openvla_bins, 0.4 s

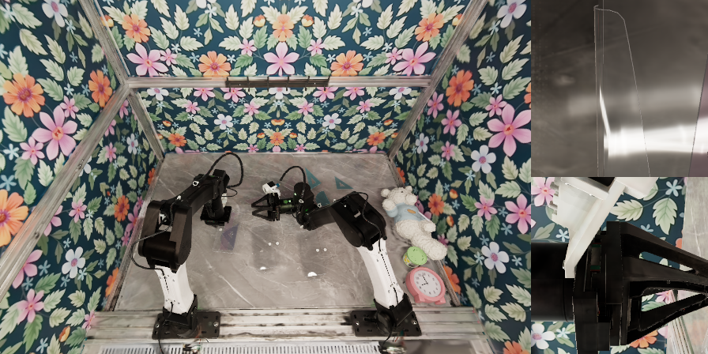R -39 119 904, -99 10 -5, 2 65 76, 50. L -175 185 929, 0 67 74, 100 8 -6, 20. Camera 902, -1 -62 -78

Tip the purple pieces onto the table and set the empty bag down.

128 128 128 128 128 128 139 132 100 108 128 109 105 42
